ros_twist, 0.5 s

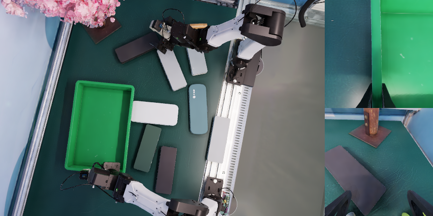R 370 -333 76, 82 -21 -53, -19 -98 10, 92. L 453 273 48, 47 2 -88, 12 -99 5, 12. Camera 250 88 1191, 3 -10 -99, -98 -22 0

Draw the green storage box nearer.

right_twist: {linear: {x: 0.000, y: 0.000, z: 0.000}, angular: {x: 0.00, y: 0.00, z: 0.00}}
right_gripper: {position: 0.092}
left_twist: {linear: {x: 0.023, y: -0.094, z: 0.001}, angular: {x: 0.01, y: -0.01, z: 0.07}}
left_gripper: {position: 0.000}
